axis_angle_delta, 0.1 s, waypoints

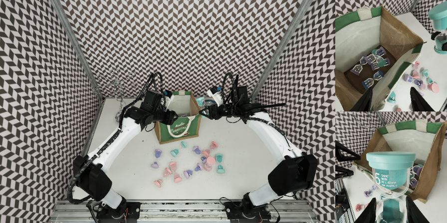R 384 -109 275, 37 77 -52, 65 -62 -44, 38. L 367 50 268, 49 -57 -66, -57 -78 25, 56. Camera -112 62 883, 63 1 -77, 0 -100 -1

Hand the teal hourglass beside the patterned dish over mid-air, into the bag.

right position: -4.1 6.3 2.1; rotation: 0.60 -0.45 0.66 19.2; gripper: 1.8
left position: -4.6 -0.6 5.7; rotation: -0.96 -0.10 0.26 23.7; gripper: 5.6
